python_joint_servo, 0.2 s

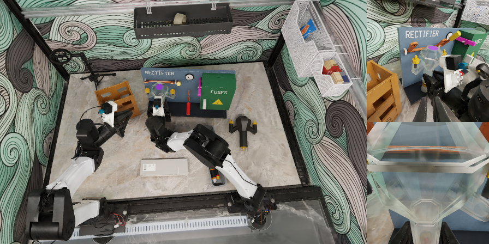R joints 51 138 81 51 58 6, 462 46 109, 99 -12 -6, -12 -99 -1, 34. L joints -5 73 29 34 38 -1, 353 170 214, 72 -68 -13, -67 -73 13, 10. Camera -103 -26 992, 46 -2 -89, -7 -100 -1
right.servo_j([0.894, 2.415, 1.421, 0.883, 1.010, 0.103])
right.gripper.move(0.034)
left.servo_j([-0.084, 1.272, 0.501, 0.595, 0.660, -0.018])
left.gripper.move(0.010)

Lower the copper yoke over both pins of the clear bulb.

right.gripper.move(0.023)
left.servo_j([-0.191, 1.205, 0.649, 0.337, 0.444, -0.135])
left.gripper.move(0.009)
